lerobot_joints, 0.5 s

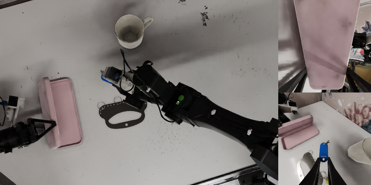R joints 40 110 73 -4 -7 -9, 387 54 126, 49 59 -64, 78 -62 3, 20. L joints 24 128 80 -77 59 42, 331 288 65, 5 -90 -44, -2 -44 90, 90. Camera 189 55 1197, 14 -4 -99, -29 -96 0
{"right_j1.pos": 40.2, "right_j2.pos": 109.9, "right_j3.pos": 73.5, "right_j4.pos": -3.6, "right_j5.pos": -6.8, "right_j6.pos": -9.0, "right_grip.pos": 21, "left_j1.pos": 23.7, "left_j2.pos": 127.9, "left_j3.pos": 80.4, "left_j4.pos": -76.9, "left_j5.pos": 58.6, "left_j6.pos": 42.5, "left_grip.pos": 97}

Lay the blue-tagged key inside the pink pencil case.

{"right_j1.pos": 38.6, "right_j2.pos": 120.5, "right_j3.pos": 87.9, "right_j4.pos": -13.8, "right_j5.pos": -25.7, "right_j6.pos": -25.2, "right_grip.pos": 18, "left_j1.pos": 23.7, "left_j2.pos": 127.9, "left_j3.pos": 80.4, "left_j4.pos": -76.9, "left_j5.pos": 58.6, "left_j6.pos": 42.5, "left_grip.pos": 85}
